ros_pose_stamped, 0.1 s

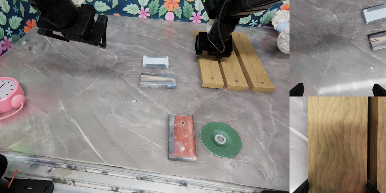R 475 -178 21, 40 -2 -92, -6 -100 0, 62. L 299 179 174, 48 -13 -87, -25 -97 0, 92. Camera -104 28 419, 69 1 -73, 4 -100 2
right_pose: {position: {x: 0.4751, y: -0.1781, z: 0.0213}, orientation: {x: 0.978, y: -0.030, z: 0.204, w: 0.005}}
right_gripper: {position: 0.0620}
left_pose: {position: {x: 0.2991, y: 0.1788, z: 0.1735}, orientation: {x: 0.958, y: -0.124, z: 0.257, w: 0.033}}
left_gripper: {position: 0.0923}

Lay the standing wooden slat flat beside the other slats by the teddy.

right_pose: {position: {x: 0.4760, y: -0.1772, z: 0.0164}, orientation: {x: 0.978, y: -0.030, z: 0.208, w: 0.001}}
right_gripper: {position: 0.0260}
left_pose: {position: {x: 0.2991, y: 0.1788, z: 0.1737}, orientation: {x: 0.958, y: -0.124, z: 0.257, w: 0.033}}
left_gripper: {position: 0.0930}
